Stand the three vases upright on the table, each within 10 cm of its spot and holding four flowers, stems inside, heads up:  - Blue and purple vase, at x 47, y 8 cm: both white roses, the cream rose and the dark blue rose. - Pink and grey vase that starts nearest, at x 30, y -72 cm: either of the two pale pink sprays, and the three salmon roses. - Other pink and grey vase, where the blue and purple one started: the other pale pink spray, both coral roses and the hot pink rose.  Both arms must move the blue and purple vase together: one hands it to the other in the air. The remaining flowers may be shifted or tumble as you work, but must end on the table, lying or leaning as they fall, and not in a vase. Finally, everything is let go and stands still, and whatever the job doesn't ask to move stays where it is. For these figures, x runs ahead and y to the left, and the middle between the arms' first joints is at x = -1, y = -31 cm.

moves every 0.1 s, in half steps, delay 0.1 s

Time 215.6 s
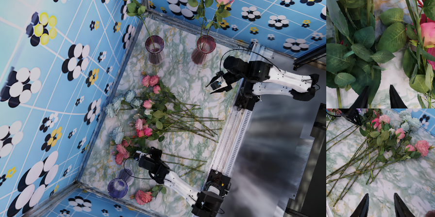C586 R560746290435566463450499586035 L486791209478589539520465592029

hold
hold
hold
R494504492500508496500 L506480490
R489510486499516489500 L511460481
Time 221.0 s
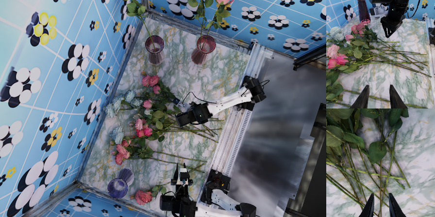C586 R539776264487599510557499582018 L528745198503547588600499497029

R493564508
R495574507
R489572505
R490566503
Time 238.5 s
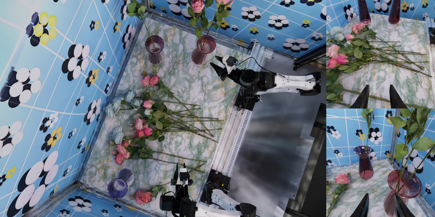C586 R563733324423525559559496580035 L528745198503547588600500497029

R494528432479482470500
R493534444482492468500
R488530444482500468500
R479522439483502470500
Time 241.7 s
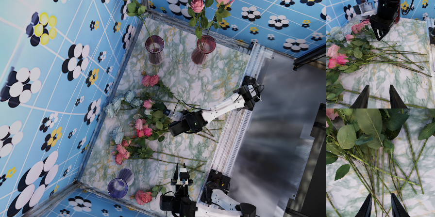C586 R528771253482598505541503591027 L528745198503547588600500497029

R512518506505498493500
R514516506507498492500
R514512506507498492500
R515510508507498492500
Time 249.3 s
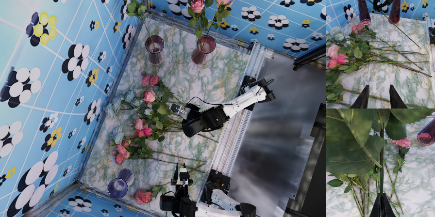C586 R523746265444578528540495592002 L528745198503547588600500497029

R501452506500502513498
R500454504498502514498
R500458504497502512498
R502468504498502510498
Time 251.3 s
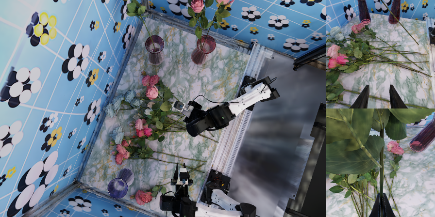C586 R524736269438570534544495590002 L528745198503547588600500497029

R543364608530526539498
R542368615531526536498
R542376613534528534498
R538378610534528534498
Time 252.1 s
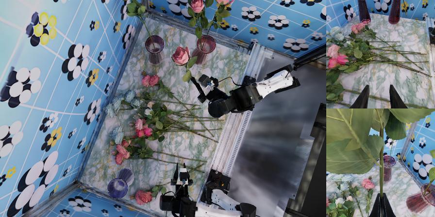C586 R534700299431534564566493574002 L528745198503547588600500497029

R541366598532526538498
R540364596530526539498
R539364594530526539498
R538386588526520532498
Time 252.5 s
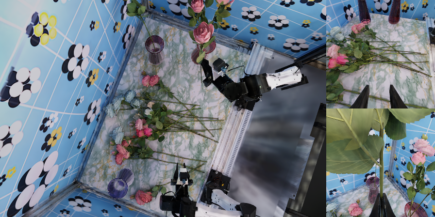C586 R539685313436515575576494565002 L528745198503547588600500497029

R538406584521514525498
R536426569517506521498
R532446567511498514498
R531462567507492510498
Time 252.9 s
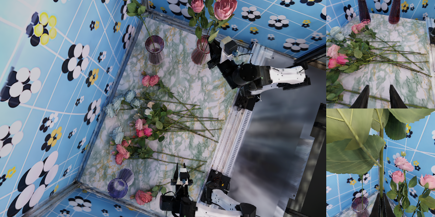C586 R545673328447500585585498553002 L528745198503547588600500497029

R527474565505490506498
R526486563504488505498
R521494557504484503498
R516500550504484503498
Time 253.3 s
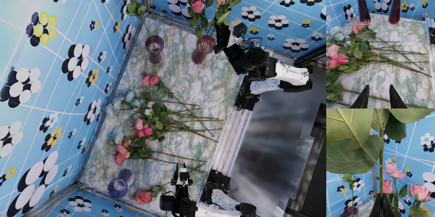C586 R552669343450496586587499550002 L528745198503547588600500497029

R510504539504484503498
R504508527502482504498
R503508521502484504498
R503502516503486505498
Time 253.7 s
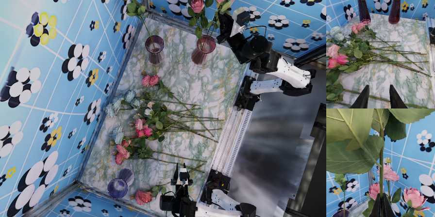C586 R555671352449497586586498551002 L528745198503547588600500497029

R504496509503488505498
R504492505503488507498
R506490504504490509498
R509492505504490509498
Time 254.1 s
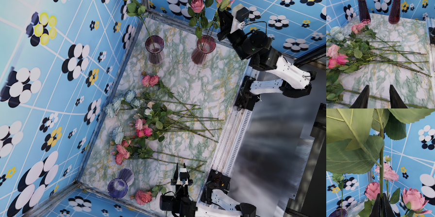C586 R555674355447498585585497553002 L528745198503547588600500497029

R509488505504492509498
R509484505505492511498
R507480501505492511498
R505480497505492511498
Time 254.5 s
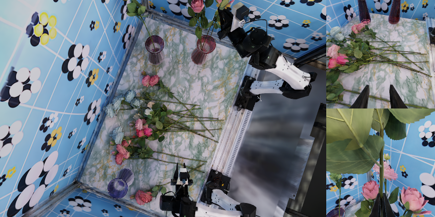C586 R556676358447499585585497553002 L528745198503547588600500497029

R505478493505492511498
R505478491505492511498
R505478491505494511498
R507476492505494511498
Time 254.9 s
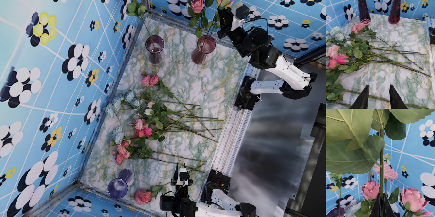C586 R556676358446499584584497554002 L528745198503547588600500497029

R505478493504496509498
R505484496503498507498
R499494498
hold
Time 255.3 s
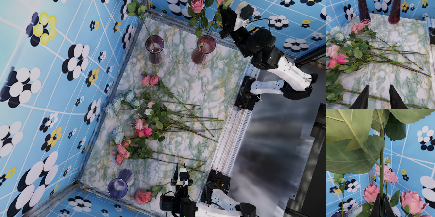C586 R557673357444494583583500556002 L528745198503547588600500497029

R496504502
R498504501
R498504501
R498504501
R498504501
R498504501
R498504501
hold
R498504501
R498516501
R500528500
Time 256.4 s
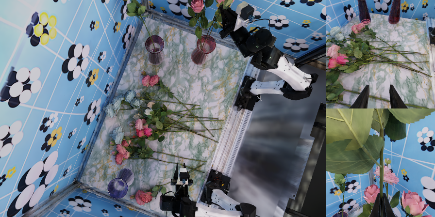C586 R557673357444494583583500556002 L528745198503547588600500497029

R500552500
R506558499499500503498
R512558501501500506498
R511554504501500511498
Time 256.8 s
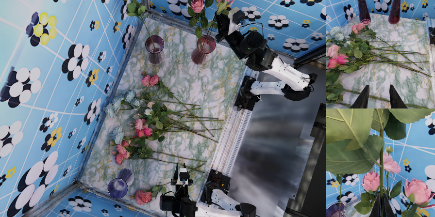C586 R555686358444500583583497556002 L528745198503547588600500497029

R510526502503500512498
R508526503502500513498
R506532504502500513498
R508526503501500511498
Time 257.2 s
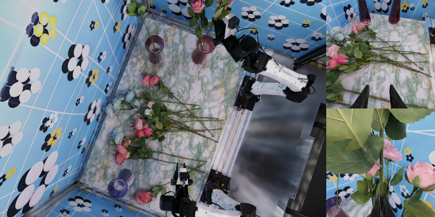C586 R556697359444502583583498556002 L528745198503547588600500497029

R505536502500500509498
R506540499500498509498
R506536499500498509498
R506542499498500510498
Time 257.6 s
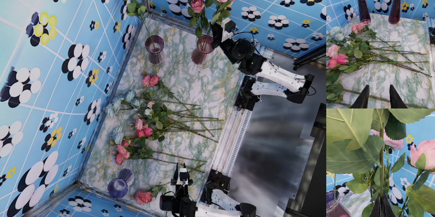C586 R556708359445504583583499556002 L528745198503547588600500497029

R505542497499500512498
R507536497498500510498
R505544497497500508498
R505538497498500510498
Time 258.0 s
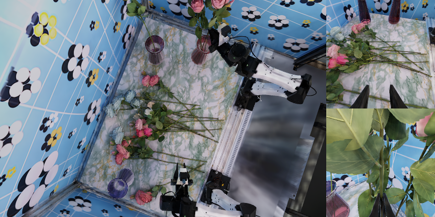C586 R556719359445508583583500556002 L528745198503547588600500497029

R505534497499500512498
R504530498500500509498
R502518499502500513498
R502514499501500511498
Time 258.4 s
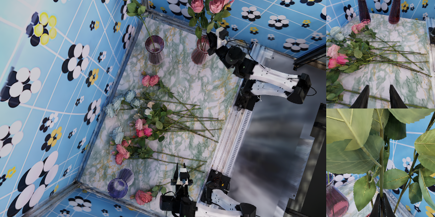C586 R557728359445510583583501555002 L528745198503547588600500497029

R500506500503500510498
R500504500502500508498
R498506501503500507498
R498512501
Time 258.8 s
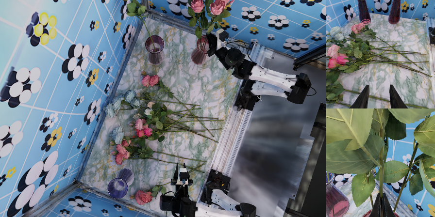C586 R557731358445509583583503555002 L528745198503547588600500497029

R498512501
R498510501
R498508501
R498506501
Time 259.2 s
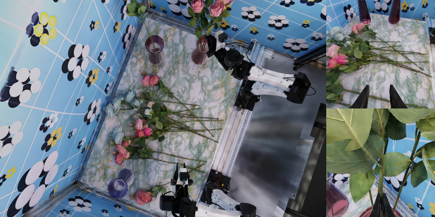C586 R557734358445509583583504555002 L528745198503547588600500497029

hold
hold
R500496500502500504534
R500496500502500504534
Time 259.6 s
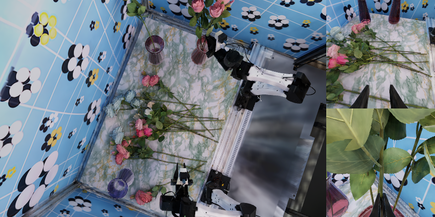C586 R557735358445508583583504555007 L528745198503547588600500497029

R500498500501500502524
hold
hold
hold
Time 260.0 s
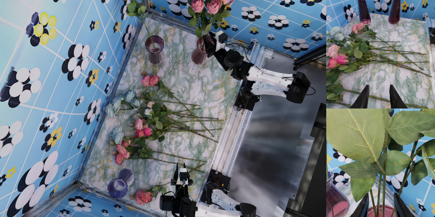C586 R557735358444506583583505555035 L528745198503547588600500497029

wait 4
R511498486
R521494470
R539488448
R549478432
R544486450
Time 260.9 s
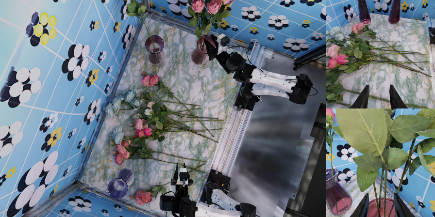C586 R559733353442506582582505557035 L528745198503547588600500497029

R541498451496502491500
R538512446492498484500
R529518431490486478500
R522518427488476475500
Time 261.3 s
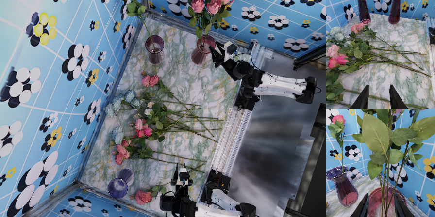C586 R564730342439506579579506561035 L528745198503547588600500497029

R513522431487470469500
R507518428486466467500
R499516420484460468500
R499520416483458466500
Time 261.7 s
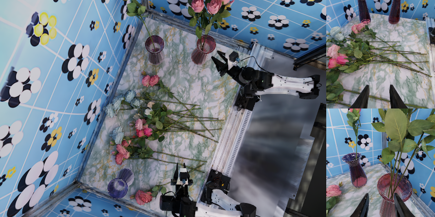C586 R565732331429518568569501572035 L528745198503547588600500497029

R493524417482458467500
R488526415481460465500
R475534417478466464500
R467538418476470465500
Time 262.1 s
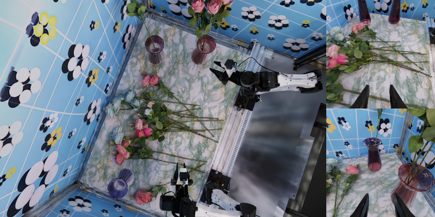C586 R563734319420532551553498585035 L528745198503547588600500497029

R475532439480478472500
R476526441479480475500
R471520436477480476500
R473508440480482481500
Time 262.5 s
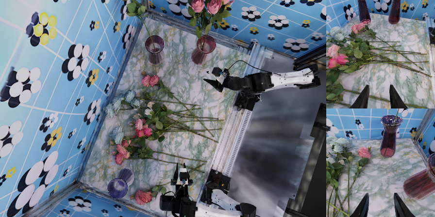C586 R557742308422551536540498591035 L528745198503547588600500497029

R469510437479482479496
R468520433477480476500
R473510440479482479500
R469510435479480479500
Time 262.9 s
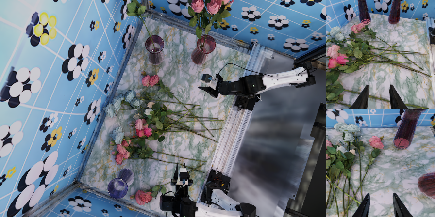C586 R549747297427565521530503595032 L528745198503547588600500497029

R469514431477478476500
R471510436479480479500
R469514433478478477500
R470516428477478476500
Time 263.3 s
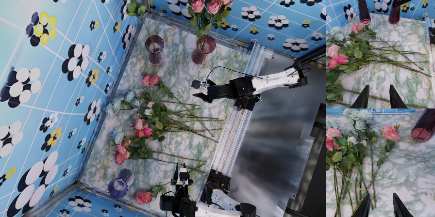C586 R543751288435575508522509597032 L528745198503547588600500497029

R473510435479480479500
R471514432478478477494
R472516429478476473494
R472510433480478477500
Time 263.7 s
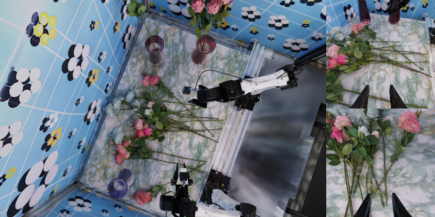C586 R538755280442582496515516598030 L528745198503547588600500497029

R472514429479476475500
R478518426478476473500
R479512434481478474500
R479516430480476472500
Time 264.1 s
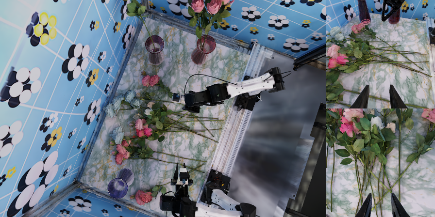C586 R531759270453587483509524597027 L528745198503547588600500497029

R480520427479472470500
R484514435481474474500
R487524433481474474500
R494526436483476475500
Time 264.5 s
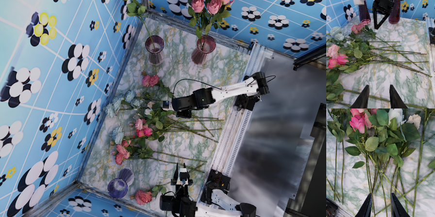C586 R523764259468589469503534594027 L528745198503547588600500497029

R495520444485478478500
R502526454490484485500
R509524464492488488500
R508522471496490491500
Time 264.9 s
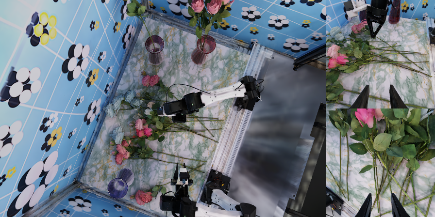C586 R520768252477589462500539592027 L528745198503547588600500497029

R505524473497492493500
R501522479497492495500
R500516482496494497500
R500514482496494497500
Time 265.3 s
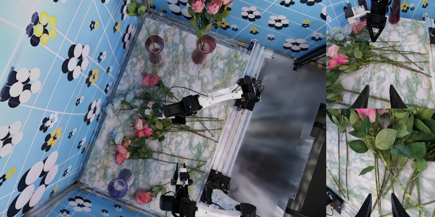C586 R520772250480590460499540592027 L528745198503547588600500497029

R503516483496496497500
R505522482497496495500
R507526483499496494500
R506522486499496494500
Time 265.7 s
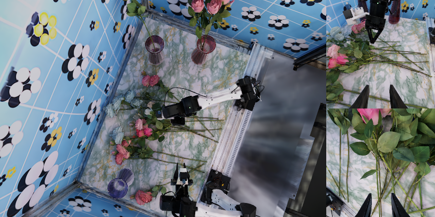C586 R519773249479589460497541591027 L528745198503547588600500497029

R510518488499496494500
R510514493499498494500
R513512494499498494500
R513510494499498494500
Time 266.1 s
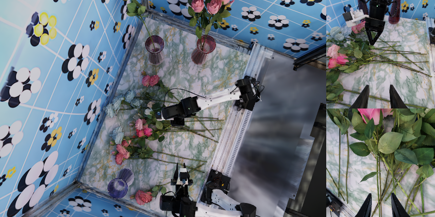C586 R518774248479589459497541591027 L528745198503547588600500497029

R513510494499498494500
R511508495499498494500
R509508496499498494500
R508506498499498494500
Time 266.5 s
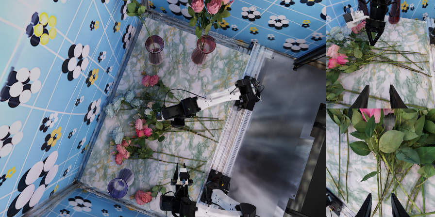C586 R519775247480589459496541591027 L528745198503547588600500497029

R506504499
hold
R498494501
R496492502
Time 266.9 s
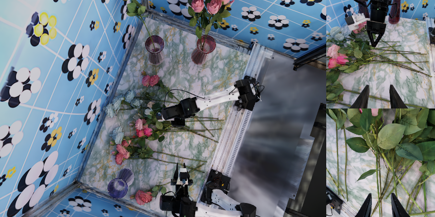C586 R521776247483590459497541591027 L528745198503547588600500497029

R496492500
R494492501
R494494501
R496494500
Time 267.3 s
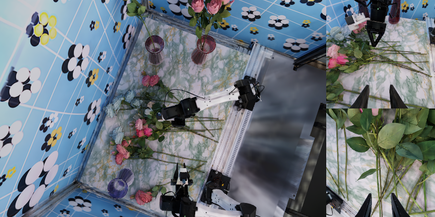C586 R521776247483589459497542591027 L528745198503547588600500497029

hold
hold
R496510495501500502488
R493522490501500502488
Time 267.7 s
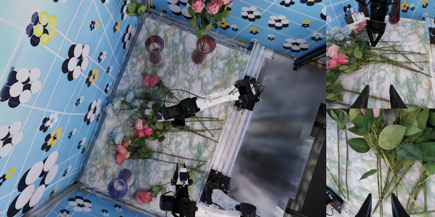C586 R520775247483589459497542591024 L528745198503547588600500497029

R489538483501500502493
R488556475
R493550481
R492552484
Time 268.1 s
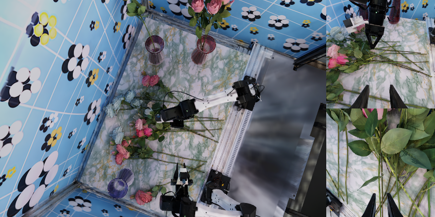C586 R519778245482589458496542591015 L528745198503547588600500497029

R491544486
R490540489
R495540489
R496538491
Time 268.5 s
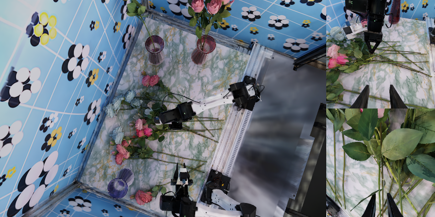C586 R517784242482589457495542590015 L528745198503547588600500497029

R497536493
R497536495
R501532497
R501530497
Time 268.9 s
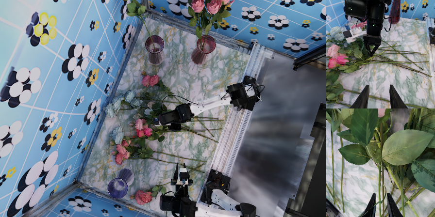C586 R516786240482589457495543590015 L528745198503547588600500497029

R500532496
R500534496
R502532499505504497500
R503526501504504498500
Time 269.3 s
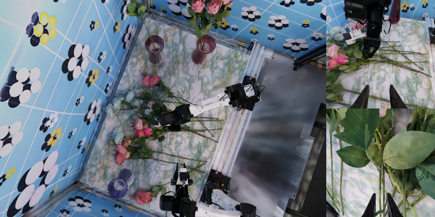C586 R515788239482588457495543590015 L528745198503547588600500497029

R502520504
R504518503
R504518505
R506518504505504496500
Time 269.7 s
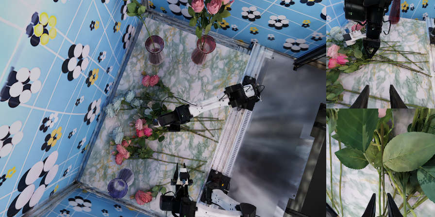C586 R515789239481588457495543590015 L528745198503547588600500497029

R506516504
R503510501
R503508501
R501506502
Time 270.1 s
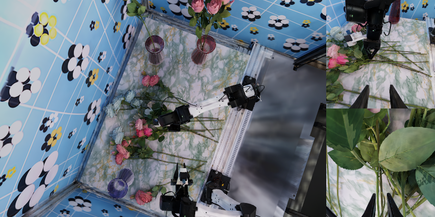C586 R515791239482589458497542591015 L528745198503547588600500497029

R501504502
hold
hold
hold
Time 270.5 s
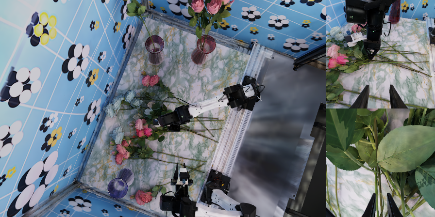C586 R515791239482589459497541591015 L528745198503547588600500497029

R502502499
R501504497
R503510496
R502514495
R500518491
R497516490
R497512490
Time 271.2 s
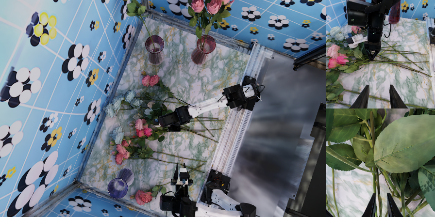C586 R516793239483590459498541591015 L528745198503547588600500497029

R496508491
R495504494
R493502495
R496500497
